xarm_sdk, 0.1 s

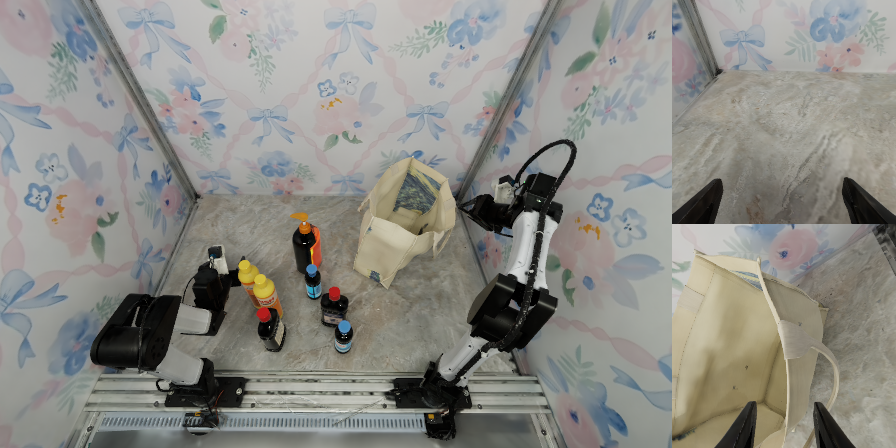R 420 -427 281, 68 35 -64, -16 -79 -60, 39. L 362 311 94, 95 10 -29, 10 -100 -2, 92. Camera -126 -41 889, 63 0 -78, 0 -100 1
right.set_servo_cartesian([420.4, -427.3, 281.3, -137.1, -28.6, -35.7])
right.set_gripper_position(360)
left.set_servo_cartesian([362.3, 310.8, 93.5, -176.4, -73.4, 2.2])
left.set_gripper_position(850)

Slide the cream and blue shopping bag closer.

right.set_servo_cartesian([419.4, -434.5, 271.9, -136.0, -28.0, -36.1])
right.set_gripper_position(365)
left.set_servo_cartesian([362.4, 310.8, 93.6, -176.4, -73.4, 2.2])
